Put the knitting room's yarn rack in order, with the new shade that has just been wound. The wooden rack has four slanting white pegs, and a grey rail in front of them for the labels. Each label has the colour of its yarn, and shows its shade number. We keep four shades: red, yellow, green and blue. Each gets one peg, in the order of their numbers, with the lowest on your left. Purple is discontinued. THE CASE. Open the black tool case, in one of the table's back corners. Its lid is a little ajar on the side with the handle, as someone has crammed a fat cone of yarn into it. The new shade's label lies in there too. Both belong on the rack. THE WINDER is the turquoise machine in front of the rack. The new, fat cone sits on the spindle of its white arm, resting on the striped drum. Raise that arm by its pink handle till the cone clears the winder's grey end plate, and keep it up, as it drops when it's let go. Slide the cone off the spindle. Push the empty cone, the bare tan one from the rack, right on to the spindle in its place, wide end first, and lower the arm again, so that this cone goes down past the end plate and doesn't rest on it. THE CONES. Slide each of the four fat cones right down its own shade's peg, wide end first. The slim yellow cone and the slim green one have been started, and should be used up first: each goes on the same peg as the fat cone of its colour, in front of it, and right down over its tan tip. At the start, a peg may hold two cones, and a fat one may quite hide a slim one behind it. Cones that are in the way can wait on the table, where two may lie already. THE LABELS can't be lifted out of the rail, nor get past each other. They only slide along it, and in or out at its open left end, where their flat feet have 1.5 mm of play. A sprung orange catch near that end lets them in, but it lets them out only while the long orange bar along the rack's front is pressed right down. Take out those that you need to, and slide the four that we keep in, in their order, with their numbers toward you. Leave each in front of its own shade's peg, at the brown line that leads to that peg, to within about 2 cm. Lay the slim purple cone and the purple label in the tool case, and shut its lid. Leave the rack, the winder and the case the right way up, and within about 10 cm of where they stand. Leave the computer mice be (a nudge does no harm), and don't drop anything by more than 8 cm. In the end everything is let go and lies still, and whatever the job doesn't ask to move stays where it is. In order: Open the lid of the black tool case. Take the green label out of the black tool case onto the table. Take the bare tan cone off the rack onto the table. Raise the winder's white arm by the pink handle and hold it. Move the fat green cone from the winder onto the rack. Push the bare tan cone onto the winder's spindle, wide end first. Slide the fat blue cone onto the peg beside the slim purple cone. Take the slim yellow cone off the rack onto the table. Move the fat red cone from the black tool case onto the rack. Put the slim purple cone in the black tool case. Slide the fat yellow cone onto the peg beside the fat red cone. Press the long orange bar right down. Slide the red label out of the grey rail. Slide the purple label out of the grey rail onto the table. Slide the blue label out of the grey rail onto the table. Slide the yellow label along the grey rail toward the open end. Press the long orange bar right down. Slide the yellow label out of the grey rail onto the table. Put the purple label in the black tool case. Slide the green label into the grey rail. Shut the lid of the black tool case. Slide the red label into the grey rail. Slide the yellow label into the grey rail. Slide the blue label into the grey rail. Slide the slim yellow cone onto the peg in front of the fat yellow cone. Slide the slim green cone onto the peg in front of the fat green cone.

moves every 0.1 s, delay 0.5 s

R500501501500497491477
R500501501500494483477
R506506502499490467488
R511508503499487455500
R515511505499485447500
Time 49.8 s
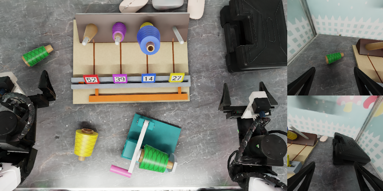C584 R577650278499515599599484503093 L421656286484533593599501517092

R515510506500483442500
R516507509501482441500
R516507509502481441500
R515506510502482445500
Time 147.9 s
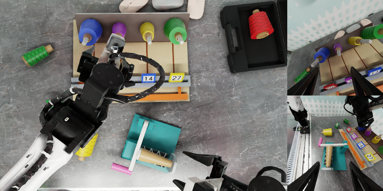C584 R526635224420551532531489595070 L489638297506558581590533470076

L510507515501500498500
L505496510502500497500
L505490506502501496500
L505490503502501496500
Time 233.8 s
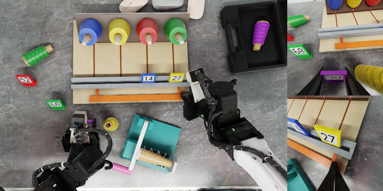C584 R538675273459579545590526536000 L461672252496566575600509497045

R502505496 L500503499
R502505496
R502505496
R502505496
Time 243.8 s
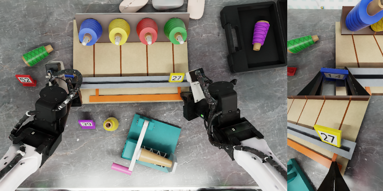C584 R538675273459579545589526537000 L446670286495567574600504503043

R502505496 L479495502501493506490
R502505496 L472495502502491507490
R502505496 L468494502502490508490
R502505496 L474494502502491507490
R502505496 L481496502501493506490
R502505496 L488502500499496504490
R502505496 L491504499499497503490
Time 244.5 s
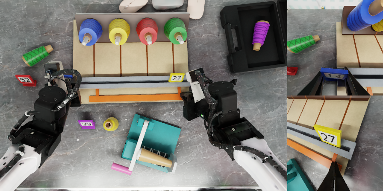C584 R538675273459579545589526537000 L444670286492567574600506505043

R502505496 L493504499499497503490
R502505496 L495504499499498503490
R502505496 L495504499498498503490
R502505496 L496504498498498502490
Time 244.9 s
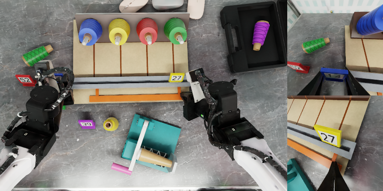C584 R538675273459579545589526537000 L438667287485564575599509512043

R502505496 L497504498498499502490
R502505496 L497504499
R502505496 L498504499
R502505496 L499504499
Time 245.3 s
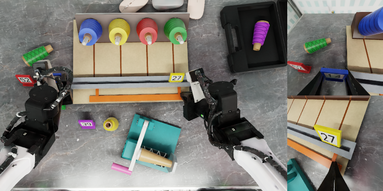C584 R538675273459579545589526537000 L437667287484564575599510513043

R502505496 L499504499
R502505496 L500503500
R502505496 L500502500
R502505496
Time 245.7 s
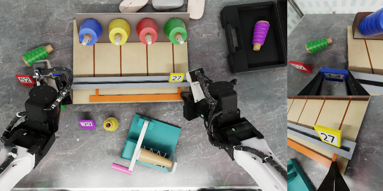C584 R538675273459579545589526537000 L437667287483564575598511513043

R502505496
R502505496
R502505496
R502505496
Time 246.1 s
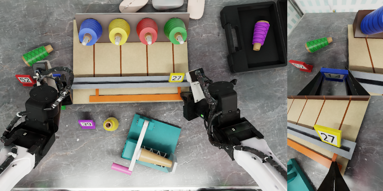C584 R538675273459579545589526537000 L437668286482565574598512513044

R502505496 L501499502
R502505496
R502505496
R502505496
R502505496
R502505496 L493497498499501500490
R502505496 L485495496497501501490
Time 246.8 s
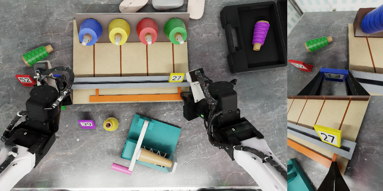C584 R538675273459579545589526537000 L437668286482565574598512513044

R502505496 L466483490497498501490
R502505496 L452469486498495500490
R502505496 L438461485502492498490
R502505496 L432466485503490498490
R502505496 L429488490502491497490
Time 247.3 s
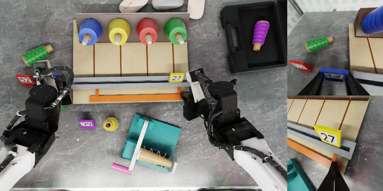C584 R538675273459579545589526537000 L434669286481566572598513514044

R502505496498501499500 L429507496502493495490
R502505496 L440524503502495494490
R502505496 L452535509503497494490
R502505496498501499500 L477537509503501495490
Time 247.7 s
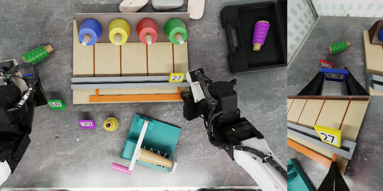C584 R538675273459579545589526537000 L412656284471563572595512528044

R502505496 L493533507503502497490
R502505496498501499500 L504523504503503498490
R502505496 L506517501502503499490
R502505496 L506509500502503499490
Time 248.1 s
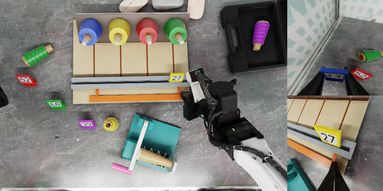C584 R538675273459579545589526537000 L386662281462566565590509543044

R502505496 L506504500502502499490
R502505496 L506502500502502499490
R502505496 L506502499502502499490
R502505496 L506503499501502498490
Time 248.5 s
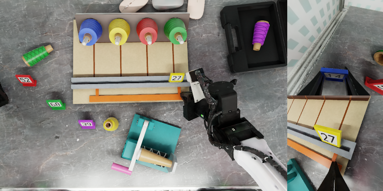C584 R538675273459579545589526537000 L383673282464568564590507543044

R502505496 L506504498
R502505496 L506504498
R502505496 L504503499
R502505496 L502501500
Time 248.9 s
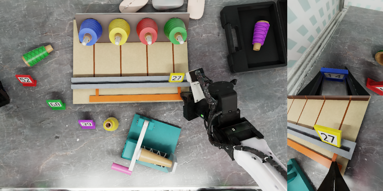C584 R538675273459579545589526537000 L383673282463567565590507543044

R502505496
R502505496
R502505496
R502505496
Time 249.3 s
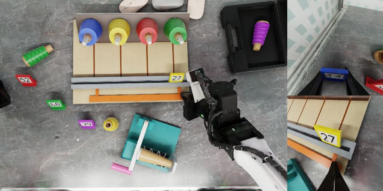C584 R538675273459579545589526537000 L384674281465567565591506542044

R502503494496501498500 L500501500
R503501491495501498500 L500502501501500501490
R504491491495501498500 L500503500
R505482490495502498500 L499505499500500500490
